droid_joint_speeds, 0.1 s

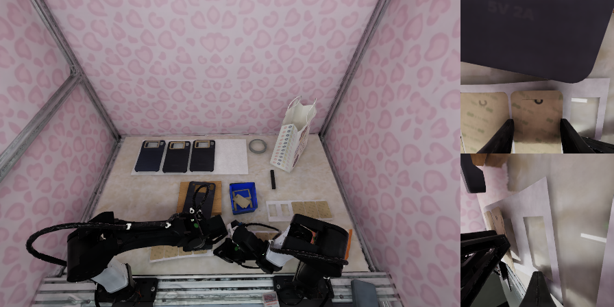R joints 60 94 13 44 -15 78, 120 0 13, 15 80 -58, -10 -57 -82, 0. L joints -65 95 54 -45 -14 -70, 153 63 33, 23 4 -97, 9 -100 -2, 51. Camera -118 -55 890, 64 0 -77, -1 -100 0

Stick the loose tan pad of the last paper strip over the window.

[-0.04, -0.44, 0.13, -0.77, -0.07, 0.01, 1.00, -0.02, 0.03, 0.20, -0.01, 0.00, 0.01, 0.51]
